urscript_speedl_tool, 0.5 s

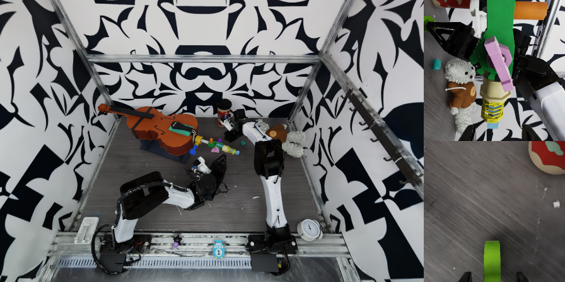R 111 860 698, -31 87 38, 77 0 63, 32. L 63 726 459, 38 0 92, 3 -100 -1, 35. Camera 897, 1 79 61, 100 -1 0

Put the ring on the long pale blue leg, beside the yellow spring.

speedl(in_tool([-0.002, 0.000, 0.004, 0.00, 0.00, 0.00]), a=5) # right
rq_move(165) # right
speedl(in_tool([0.000, 0.000, 0.000, 0.00, 0.00, 0.00]), a=5) # left
rq_move(154) # left
